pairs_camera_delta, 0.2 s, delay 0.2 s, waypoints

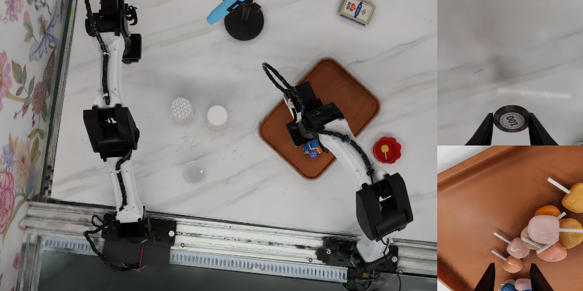R 230 -40 1315, -2 7 100, 90 -43 5, 37. L -251 -247 1304, -1 9 100, 100 -1 1, 39. Camera 1333, 1 -9 -100

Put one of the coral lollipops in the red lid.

R: position x=-2 y=+6 z=+12 rotation rx=-0.6 ry=+0.5 rz=-0.2 grip=+1 | L: position x=+0 y=+0 z=+0 rotation rx=-0.5 ry=+0.0 rz=-0.1 grip=-7
